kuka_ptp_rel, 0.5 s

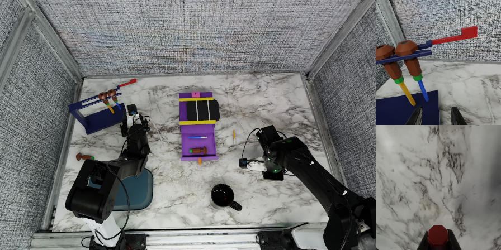R joints 16 88 59 -63 9 -65, 240 -264 69, -1 -16 -99, 99 -17 2, 15. L joints -15 110 44 56 -37 5, 478 279 126, 92 37 -14, 34 -92 -19, 31. Camera 32 49 914, 44 -1 -90, -2 -100 0

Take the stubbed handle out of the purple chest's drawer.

R: PTP_REL {A1 -0.02, A2 0.06, A3 0.08, A4 -0.01, A5 0.00, A6 -0.02}
R: GRIP(0.0)
L: PTP_REL {A1 -2.27, A2 -10.13, A3 -0.10, A4 -20.64, A5 11.49, A6 7.12}
L: GRIP(31.5)
